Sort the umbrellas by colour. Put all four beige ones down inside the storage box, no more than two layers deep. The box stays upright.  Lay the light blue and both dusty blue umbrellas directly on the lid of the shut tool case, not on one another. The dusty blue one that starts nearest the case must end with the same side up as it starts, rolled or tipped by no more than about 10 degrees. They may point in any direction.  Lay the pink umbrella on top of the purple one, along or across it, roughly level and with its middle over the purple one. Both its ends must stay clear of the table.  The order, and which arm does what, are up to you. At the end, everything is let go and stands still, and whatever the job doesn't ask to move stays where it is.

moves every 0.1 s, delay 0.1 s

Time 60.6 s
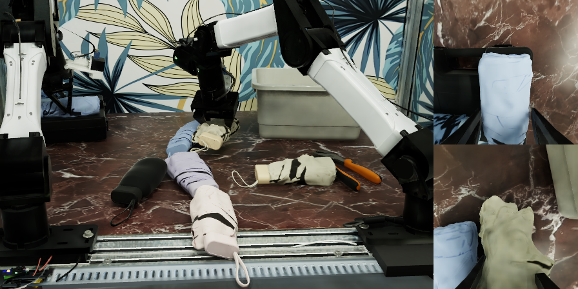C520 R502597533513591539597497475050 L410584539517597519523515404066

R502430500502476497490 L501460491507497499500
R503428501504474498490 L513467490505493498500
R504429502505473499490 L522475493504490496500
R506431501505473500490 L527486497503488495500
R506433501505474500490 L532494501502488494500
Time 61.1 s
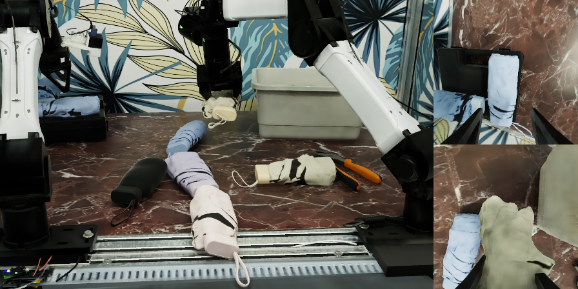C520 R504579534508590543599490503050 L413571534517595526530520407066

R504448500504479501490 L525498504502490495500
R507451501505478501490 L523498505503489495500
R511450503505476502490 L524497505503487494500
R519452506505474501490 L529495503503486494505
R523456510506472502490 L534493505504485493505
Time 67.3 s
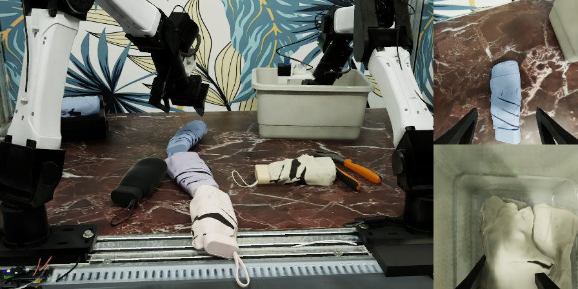C520 R555593552458590511507491599050 L482585526515579560597501475079

hold
R500501500500500500519 L500514503
R500501500500500500519 L501527507
R500501500500500500517 L501534509500499499500
L500539508
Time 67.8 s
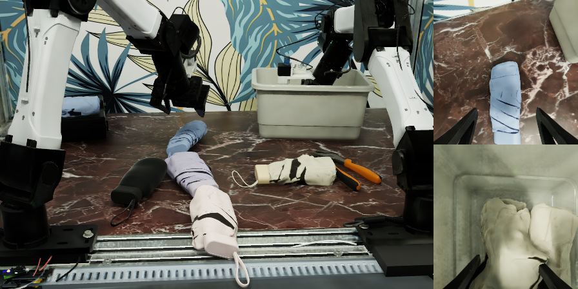C520 R555593552458590511507491599067 L483587527515579560597501475079

R500502499 L498535506
R500502499 L498530505
R501502499 L499525504
R500502499 L498523503
R500502498 L497522502
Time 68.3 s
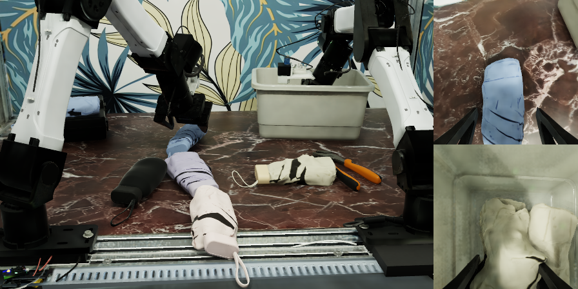C520 R555593552458590512507490599068 L484596529515579560597501475079

R500502498 L496519501
R500502498 L495519500
L495520499
L494521500
L494522499
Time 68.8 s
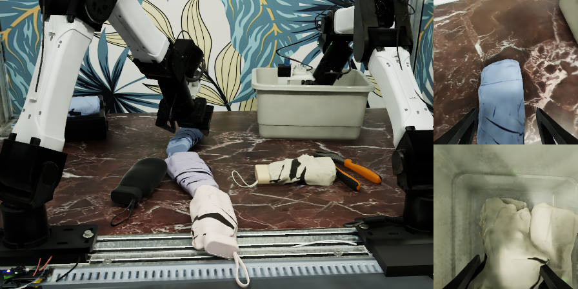C520 R555594552458590511507491599068 L485599530516578561597500475079

L494520498
L493517498
L493515498
L493514497
L493515497
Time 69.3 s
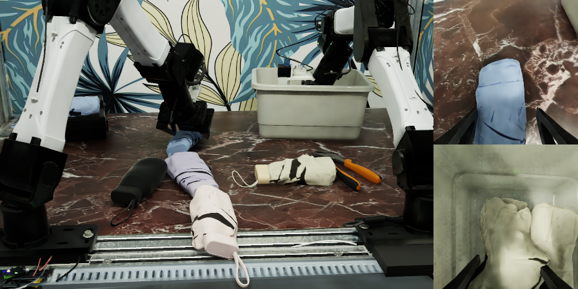C520 R555594552458590511507491599068 L486600531516578561597500475079

L493515496
L494513497
L496508497
L499503499
hold
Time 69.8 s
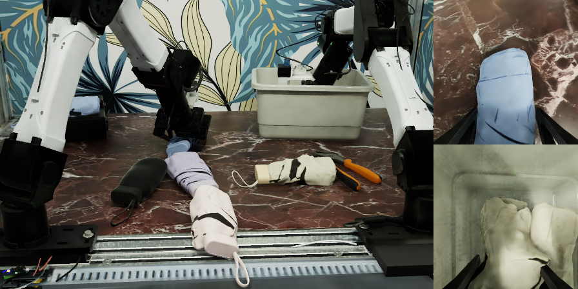C520 R555594552458590511507491599068 L484604530515579559597500476079

L501498501
hold
L500499501500500501460
L500499500500500501460
L501499500500500500460
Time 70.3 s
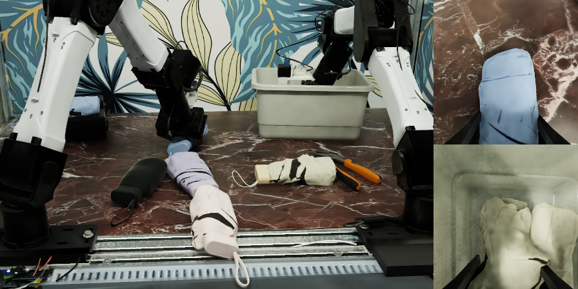C520 R555594552458590511507491599068 L483604530515579560597500476058

L501499500500500500460
L501499500500500500460
L501499500500500500460
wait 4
R501482501504500499500 L500482501
R502465502508500499500 L500465501
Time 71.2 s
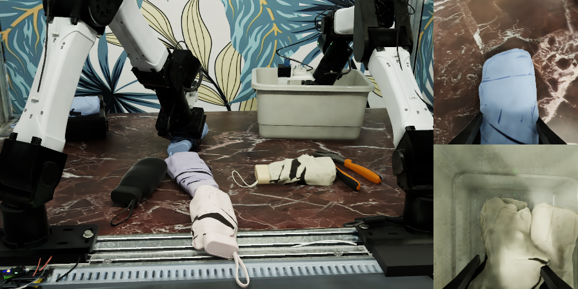C520 R555594552458590511507491599068 L483604530515579559597500476056

R503443504514500499500 L496443503
R503425507520500498500 L493423506502499499490
R503441508517500498500 L496428509505499498490
R503443505516500498500 L485425517507497497490
R503448502514500497500 L474430518505495498490
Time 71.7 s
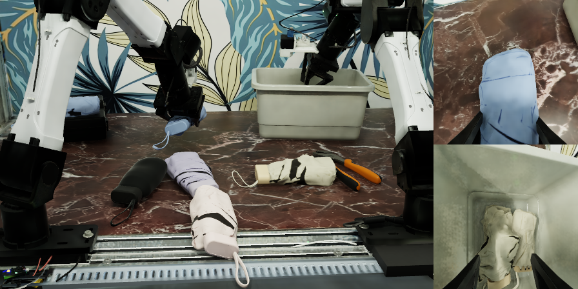C520 R555573552458587525507476597068 L482591531513581557597501476056

R501457488510499497500 L464443520504494499490
R499462475507498496500 L461449522505494499490
R497468466504498496500 L462456522506494498490
R497478479504498497500 L477463515506497498490
R494489477501497497500 L478468518507497498490
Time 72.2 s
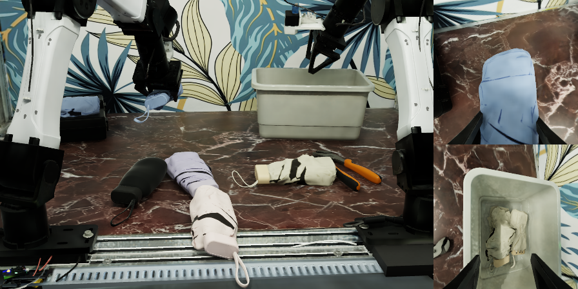C520 R556559544459586531507469595068 L468579538507582557599501486056

R492498471498497497500 L475472521508497498490
R491502461495497497500 L469474527508496498490
R492496472498497497500 L475476524508497498490
R492492472499497497505 L473480526508496499490
R493495468498497497505 L473485525507496499490
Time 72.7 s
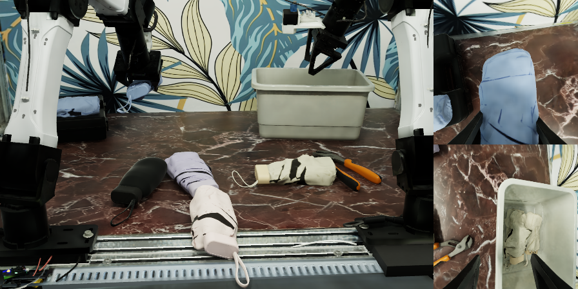C520 R554558531459588525504474596069 L455575544504580560600501493056

R492499459495497497500 L469486529507496499490
R494497470497498497500 L477485525507497499490
R494496470497498497500 L473483526507496499490
R494499466496498497500 L472482527508496499490
R493501457493498497500 L468481531508495499490
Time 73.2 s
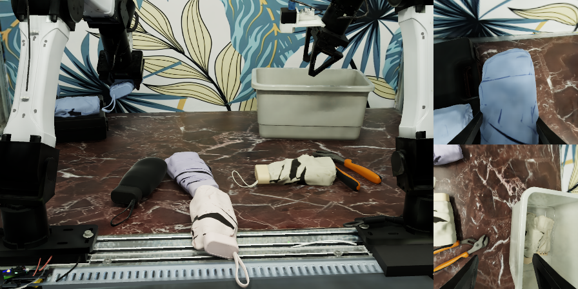C520 R551557518460589520500478598072 L444576551500580560600501500056

R494499468495498497500 L476483524507497499490
R494498468496498497500 L472484524507496500490
R494500465495498496500 L471484524507496500490
R493502455493498496500 L466483529508495500490
R495500467495499497500 L474484524507497500490
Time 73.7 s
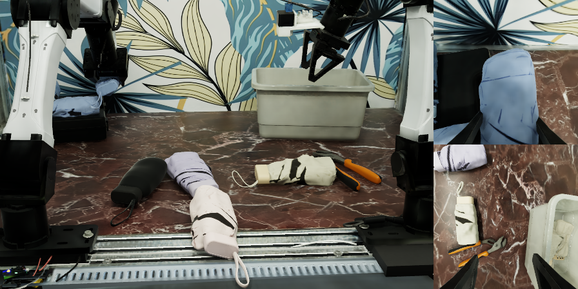C520 R548557504461591512496485599072 L432576559496578562600500506056

R497506468495499497500 L471484523507496500490
R497513468494499496500 L470484524506496500490
R495520461492498496500 L466483529507495501490
R496513473495498497500 L474483523507496501490
R497519482497499497505 L472492519505496501490
